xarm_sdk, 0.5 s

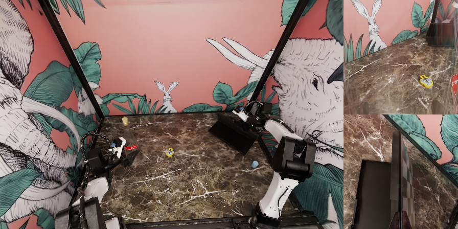R 510 -364 152, 65 34 -68, 66 -71 27, 4. L 337 265 182, 73 -66 -19, -67 -74 2, 73. Camera -83 79 850, 70 -4 -72, -5 -100 0
right.set_servo_cartesian([509.9, -363.5, 152.3, 158.7, -42.8, 57.7])
right.set_gripper_position(35)
left.set_servo_cartesian([337.0, 264.8, 181.9, 174.5, -79.1, -36.8])
left.set_gripper_position(637)

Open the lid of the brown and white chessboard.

right.set_servo_cartesian([496.9, -352.9, 147.1, 166.7, -43.8, 52.9])
right.set_gripper_position(0)
left.set_servo_cartesian([336.9, 264.8, 181.7, 174.4, -79.1, -36.7])
left.set_gripper_position(280)
